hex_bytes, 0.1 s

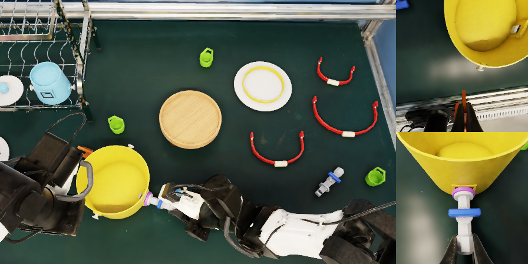R -10 833 207, -73 64 26, 33 0 94, 19. L -212 718 155, 6 100 7, 99 -5 -11, 4. Camera 866, 4 90 43, 100 -5 0

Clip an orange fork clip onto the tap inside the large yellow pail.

800800800800800800EFE83D8437DD829806725FFF
